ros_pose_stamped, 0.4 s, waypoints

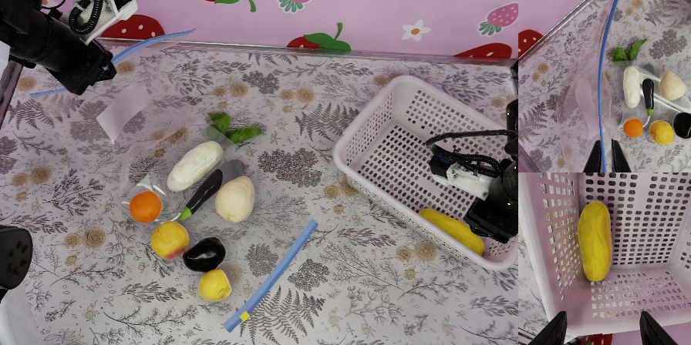R 301 -357 152, 12 -12 -99, 82 -55 16, 61. L 420 229 311, 40 -29 -87, -66 -75 -5, 8. Camera -17 4 839, 48 0 -88, 5 -100 2
right_pose: {position: {x: 0.3008, y: -0.3565, z: 0.1520}, orientation: {x: 0.880, y: 0.467, z: 0.026, w: 0.079}}
right_gripper: {position: 0.0607}
left_pose: {position: {x: 0.4203, y: 0.2291, z: 0.3114}, orientation: {x: 0.902, y: -0.347, z: 0.247, w: 0.067}}
left_gripper: {position: 0.0080}

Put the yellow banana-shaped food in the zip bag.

right_pose: {position: {x: 0.2966, y: -0.3582, z: 0.1521}, orientation: {x: 0.871, y: 0.486, z: 0.034, w: 0.061}}
right_gripper: {position: 0.0593}
left_pose: {position: {x: 0.4198, y: 0.2289, z: 0.3112}, orientation: {x: 0.902, y: -0.346, z: 0.249, w: 0.072}}
left_gripper: {position: 0.0000}
